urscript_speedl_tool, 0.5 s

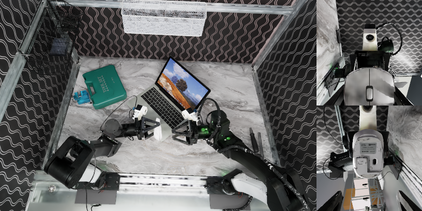R 90 773 279, -99 12 -5, 12 99 -2, 77. L 14 780 314, 99 -9 8, -10 -99 3, 57. Camera 989, 2 88 47, 100 -2 0

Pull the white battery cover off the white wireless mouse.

speedl(in_tool([0.000, 0.001, 0.000, 0.00, 0.00, 0.00]), a=5) # right
rq_move(49) # right
speedl(in_tool([0.000, 0.002, -0.001, -0.01, -0.01, 0.00]), a=5) # left
rq_move(125) # left
